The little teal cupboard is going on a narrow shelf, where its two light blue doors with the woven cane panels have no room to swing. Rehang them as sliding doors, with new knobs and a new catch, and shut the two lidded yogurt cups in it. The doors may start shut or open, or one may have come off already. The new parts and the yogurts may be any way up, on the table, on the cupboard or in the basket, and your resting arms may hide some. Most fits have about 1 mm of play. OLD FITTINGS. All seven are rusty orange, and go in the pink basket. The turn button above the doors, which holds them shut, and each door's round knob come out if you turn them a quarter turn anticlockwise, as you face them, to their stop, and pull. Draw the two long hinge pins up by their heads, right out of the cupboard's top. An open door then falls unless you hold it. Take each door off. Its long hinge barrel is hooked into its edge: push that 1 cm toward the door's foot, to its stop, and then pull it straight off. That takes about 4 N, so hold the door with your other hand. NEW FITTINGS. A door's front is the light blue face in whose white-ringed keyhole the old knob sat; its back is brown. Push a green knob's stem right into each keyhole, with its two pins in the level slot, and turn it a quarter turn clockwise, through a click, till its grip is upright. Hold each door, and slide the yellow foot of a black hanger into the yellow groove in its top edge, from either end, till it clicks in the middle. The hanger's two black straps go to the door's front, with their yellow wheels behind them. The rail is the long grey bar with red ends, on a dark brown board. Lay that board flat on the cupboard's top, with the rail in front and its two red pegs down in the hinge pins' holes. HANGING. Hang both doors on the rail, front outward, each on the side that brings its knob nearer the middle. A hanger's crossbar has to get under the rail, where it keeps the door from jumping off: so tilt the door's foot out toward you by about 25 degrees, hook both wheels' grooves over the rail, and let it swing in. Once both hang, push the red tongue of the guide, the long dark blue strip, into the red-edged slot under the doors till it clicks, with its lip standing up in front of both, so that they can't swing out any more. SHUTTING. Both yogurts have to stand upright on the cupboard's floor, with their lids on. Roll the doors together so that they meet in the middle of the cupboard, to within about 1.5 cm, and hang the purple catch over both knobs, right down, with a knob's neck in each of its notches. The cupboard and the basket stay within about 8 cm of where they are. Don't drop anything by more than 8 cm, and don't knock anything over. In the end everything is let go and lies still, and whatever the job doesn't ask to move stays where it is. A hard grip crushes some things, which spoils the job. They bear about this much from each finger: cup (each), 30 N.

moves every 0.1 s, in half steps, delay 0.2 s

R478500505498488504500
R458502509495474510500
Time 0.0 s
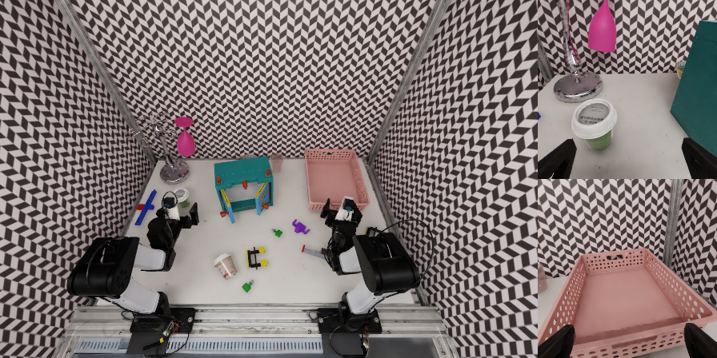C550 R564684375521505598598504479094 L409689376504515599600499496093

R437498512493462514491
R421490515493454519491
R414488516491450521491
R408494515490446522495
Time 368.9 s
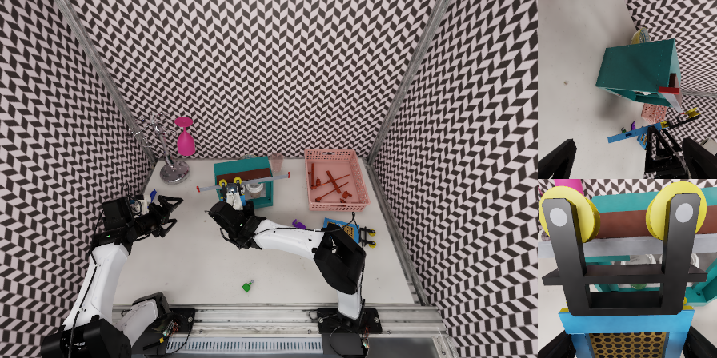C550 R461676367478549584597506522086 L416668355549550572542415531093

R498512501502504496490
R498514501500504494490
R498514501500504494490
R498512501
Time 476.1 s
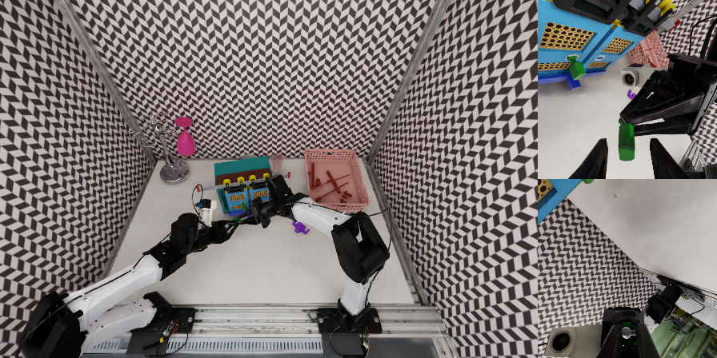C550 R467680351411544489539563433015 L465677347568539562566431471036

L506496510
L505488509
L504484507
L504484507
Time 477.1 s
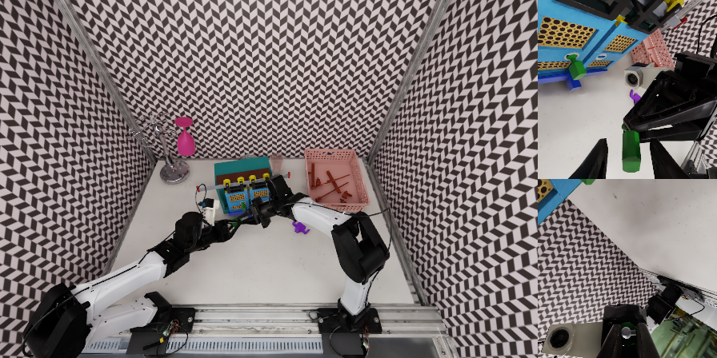C550 R467680352411544489539563433015 L466678349568540561566431471036

hold
hold
L500502500500500500464
L500502500500500500464
L500502500500500500485
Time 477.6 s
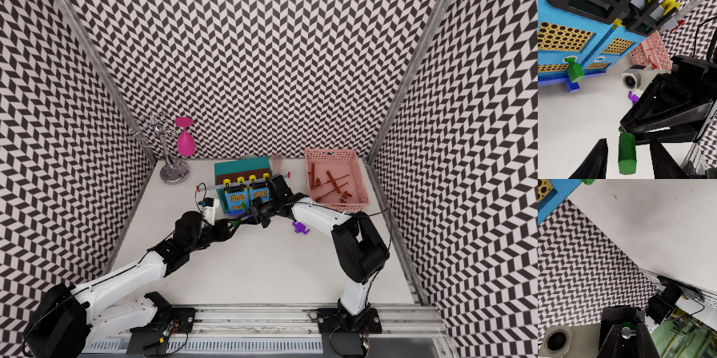C550 R467680352411544489539563433015 L466678349568539562566431471026

L500500500500500500489
L502500499500500500489
L502500499500500500489
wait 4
R500500500500500500522
R500500500500500500522
R500500500498500501518
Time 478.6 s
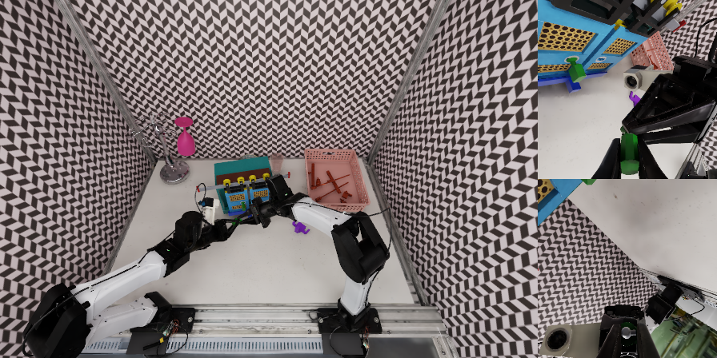C550 R467680352411544489539563433016 L466678349568540562566431472012

hold
hold
hold
hold
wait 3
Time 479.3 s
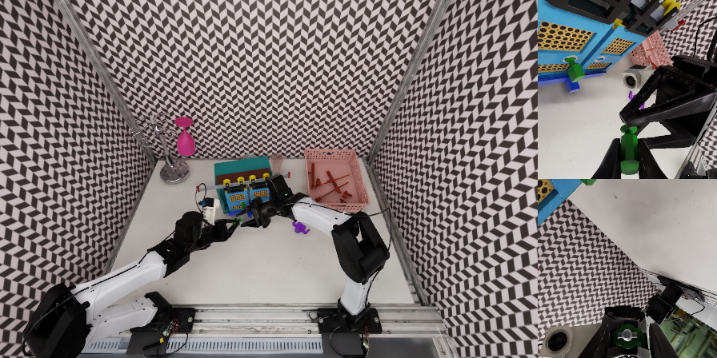C550 R467680352411544490539563433035 L466678349568539562566431471012

R523492496499498498500
R547482494497496497500
R573472496500496497500
R585456495506494498500
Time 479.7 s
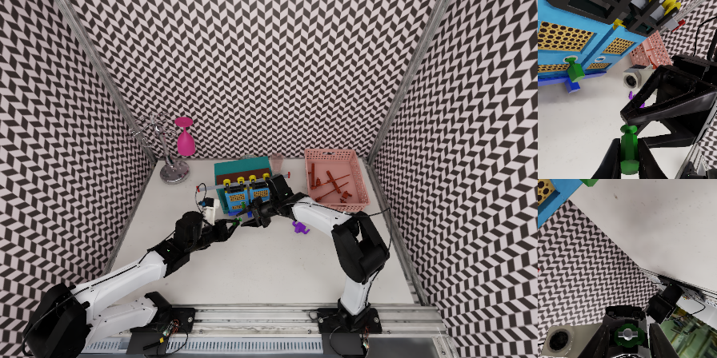C550 R468680352411544489539562432035 L466678349568539562566431471012

R570446490510492499500
R556452486525488495500 L501498507502494493490
R549468484536486487500 L503496513504488489490
R549482484546484479500 L507496523506478479490
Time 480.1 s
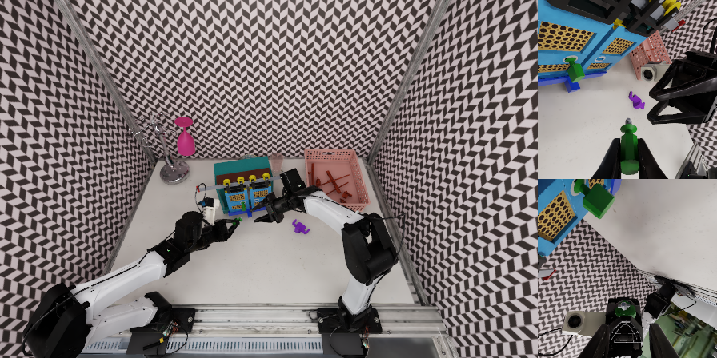C550 R480677355412546491539562432035 L466678349568539562566431471012

R556486492553486476500 L511504528505472472490
R557488496556486473500 L512512532504466465490
R559490495558484472500 L511510535506462461490
R559490495556484470500 L511502538508458457490
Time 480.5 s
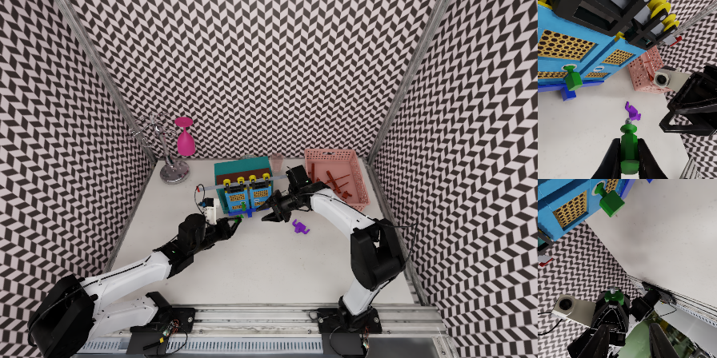C550 R486675355416554495548571448035 L468678352565533569563426476012

R557492496556484470500 L510496539511456454490
R558492497555486472500 L507494539511454454490
R560496496555486472500 L504496539509454453490
R560502493553486470500 L501500536508454454490
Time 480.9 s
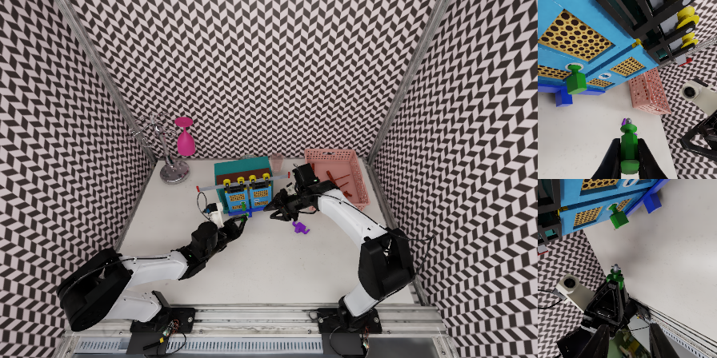C550 R493673355422563506559576471035 L472684357556523580554417486012

R559506492552486469500 L503498537508454454490
R559506495552486469500 L506494537511454454490
R560502496552488469500 L507494539511456454490
R560500499553488470500 L504502536508456457490
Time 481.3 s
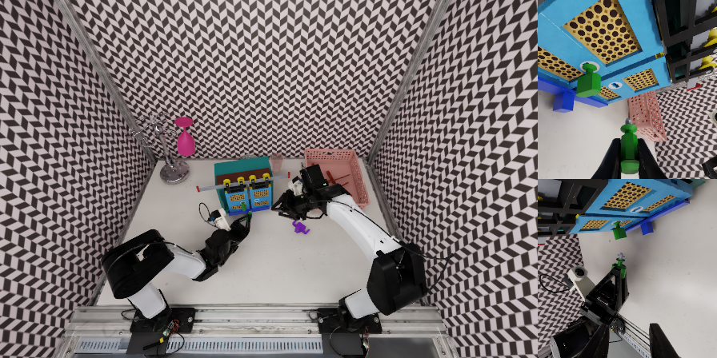C550 R500671356429568518568573494035 L475689362541515590542409496012

R557498502553486470500 L502510533506456458490
R555496503556486470500 L505514530505456459490
R555496506556486470500 L503522529502456462490
R554496504556486470500 L505528527501458465490
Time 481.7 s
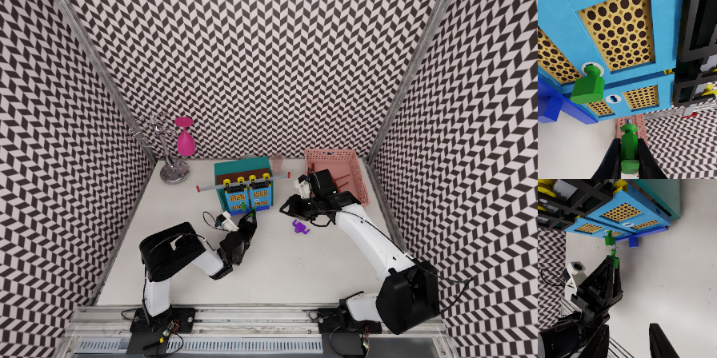C550 R508671355435570531576564515035 L479691368524504597524403498012

R553492507556486470500 L505532527501460467490
R552492505556486470500 L505532522499468474490
R552492505556486470500 L505530515499476483490
R552492505556486470500 L500522506498484491490
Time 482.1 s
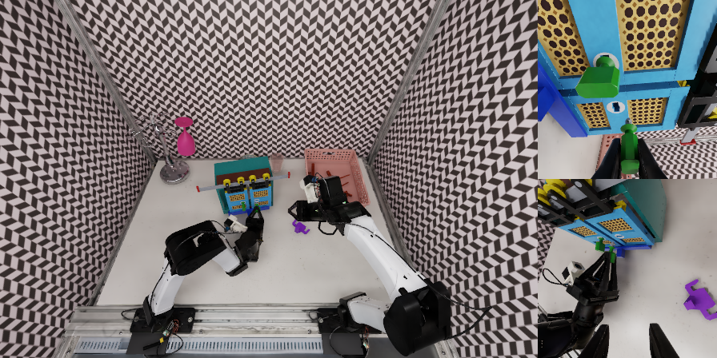C550 R515670356441568544581548533035 L482693374505499600506400499012

R551490507558486472500 L497522500496492498490
R545488506555486472500 L496522495495496504490
R539488506552486474500 L499522496495500504490
R531486505544488478500 L502522496495500507490
